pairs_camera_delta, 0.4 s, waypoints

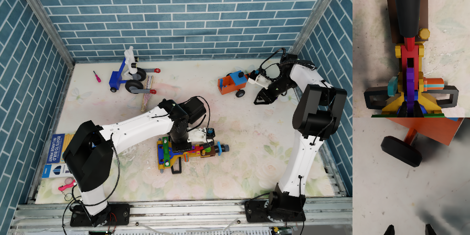R 365 -77 966, -36 37 86, 65 -55 52, 33. L 28 107 805, 16 49 86, 9 86 -51, 8. Camera 833, -1 -51 -86

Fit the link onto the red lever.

R: position x=+62 y=-25 z=-7 rotation rx=+5.0 ry=+9.2 rz=+6.3 grip=+1 | L: position x=-1 y=+2 z=+1 rotation rx=-0.6 ry=-6.0 rz=+3.0 grip=-8
